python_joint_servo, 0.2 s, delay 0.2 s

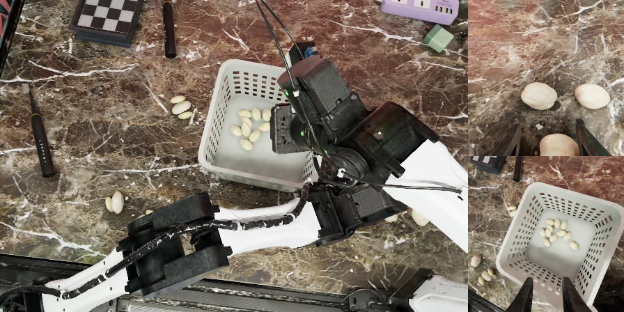R joints 42 78 72 -50 6 32, 278 -84 216, 48 29 -83, 18 -96 -23, 29. L joints -72 141 103 -7 -23 -30, 237 -267 24, 55 -51 -66, -59 -80 12, 54. Camera -10 -7 883, 33 0 -94, -1 -100 -1
right.servo_j([0.726, 1.370, 1.259, -0.865, 0.098, 0.557])
right.gripper.move(0.029)
left.servo_j([-1.260, 2.459, 1.795, -0.122, -0.405, -0.527])
left.gripper.move(0.054)

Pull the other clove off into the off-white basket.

left.servo_j([-1.259, 2.458, 1.787, -0.116, -0.413, -0.529])
left.gripper.move(0.055)
